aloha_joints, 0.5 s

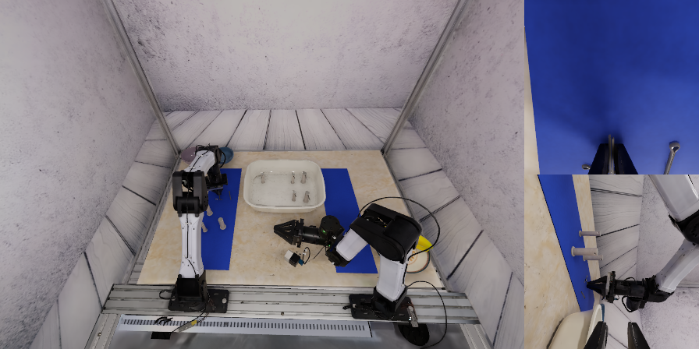R joints 43 109 23 84 -38 -90, 214 36 127, 17 98 -3, 1 3 100, 14. L joints 1 140 119 -73 0 -12, 457 315 17, -6 0 -100, 23 -97 -1, 4. Camera -157 50 862, 65 6 -76, 4 -100 -4
[0.019, 2.439, 2.070, -1.266, 0.002, -0.210, 0.04, 0.756, 1.901, 0.405, 1.464, -0.663, -1.563, 0.16]

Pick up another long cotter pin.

[-0.065, 2.140, 1.782, -1.224, 0.006, -0.571, 0.00, 0.756, 1.901, 0.405, 1.464, -0.663, -1.563, 0.16]
